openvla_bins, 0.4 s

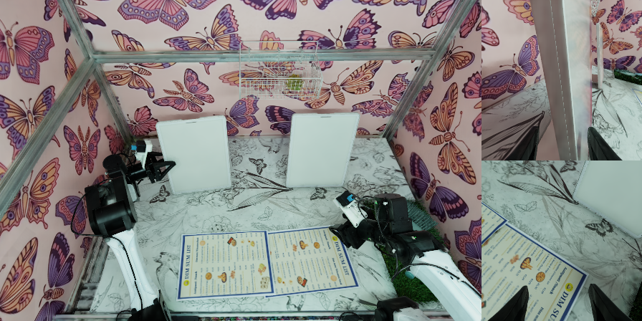R 295 186 810, -41 2 91, 77 -52 36, 60. L -252 -3 969, 89 -35 27, 44 59 -68, 45. Camera 888, 0 -64 -77

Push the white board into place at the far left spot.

129 130 128 126 134 128 172 126 121 132 130 128 129 129
